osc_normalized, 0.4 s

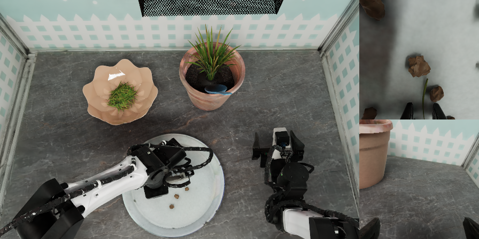R 360 -310 109, 98 -3 -22, 0 -98 17, 94. L 232 47 19, 0 1 -100, -97 -24 0, 18. Camera 58 -34 916, 40 1 -91, 0 -100 -1

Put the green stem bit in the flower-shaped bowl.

[0.000, 0.000, 0.000, 0.000, 0.000, 0.000, -1.00, 0.000, -0.002, -0.043, -0.004, -0.001, 0.001, 0.60]
